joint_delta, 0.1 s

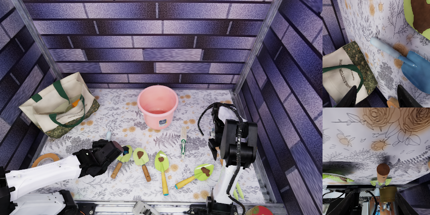R joints -7 111 77 -86 12 -13, 228 -368 68, -50 -13 -86, 16 -99 6, 59. L joints -51 69 38 -35 -48 41, 251 199 112, 75 27 -61, -62 -3 -78, 59. Camera -142 -85 881, 64 1 -77, 1 -100 0

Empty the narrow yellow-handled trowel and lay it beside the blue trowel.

R561447479498456620501 L462522522436519532501
